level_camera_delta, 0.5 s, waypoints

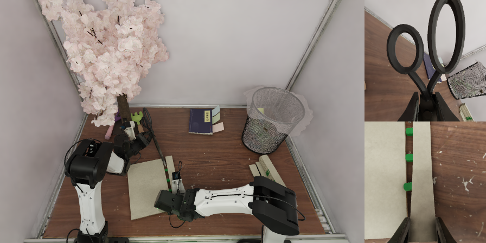R 1 847 323, -11 84 53, 98 0 20, 32. L -136 792 619, 58 14 80, 54 -81 -24, 22. Camera 888, 2 75 66, 100 -2 0

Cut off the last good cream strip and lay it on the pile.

R505494492494496497468 L536499473502524500478
